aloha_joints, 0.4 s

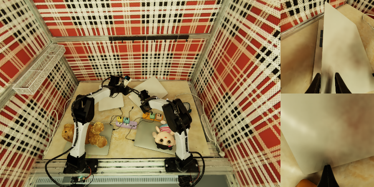R joints 30 116 75 -26 11 -5, 411 -110 29, 41 2 -91, 48 -85 20, 0. L joints -20 134 105 -11 30 10, 548 18 107, 43 -70 -57, -76 -62 19, 25. Camera -130 -71 870, 64 1 -77, -1 -100 -2
[-0.351, 2.337, 1.826, -0.190, 0.528, 0.177, 0.26, 0.515, 2.021, 1.309, -0.460, 0.185, -0.091, 0.00]

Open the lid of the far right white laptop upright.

[-0.354, 2.359, 1.833, -0.183, 0.548, 0.158, 0.24, 0.518, 2.006, 1.307, -0.460, 0.180, -0.099, 0.00]
